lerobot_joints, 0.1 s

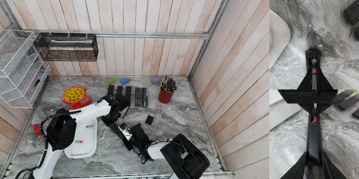R joints 39 93 24 28 -7 -7, 266 -59 20, 50 58 -64, 76 -65 0, 40. L joints -43 130 107 -66 -14 -92, 350 34 37, 17 18 -97, 75 -66 1, 9. Camera -86 -97 879, 64 -1 -77, 2 -100 3
{"right_j1.pos": 39.4, "right_j2.pos": 92.8, "right_j3.pos": 24.4, "right_j4.pos": 27.7, "right_j5.pos": -7.2, "right_j6.pos": -7.1, "right_grip.pos": 43, "left_j1.pos": -43.1, "left_j2.pos": 130.3, "left_j3.pos": 106.5, "left_j4.pos": -66.1, "left_j5.pos": -14.0, "left_j6.pos": -92.2, "left_grip.pos": 10}

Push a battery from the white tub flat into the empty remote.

{"right_j1.pos": 39.3, "right_j2.pos": 92.8, "right_j3.pos": 24.3, "right_j4.pos": 28.1, "right_j5.pos": -7.6, "right_j6.pos": -7.2, "right_grip.pos": 29, "left_j1.pos": -43.1, "left_j2.pos": 131.3, "left_j3.pos": 107.3, "left_j4.pos": -66.6, "left_j5.pos": -13.8, "left_j6.pos": -92.5, "left_grip.pos": 0}
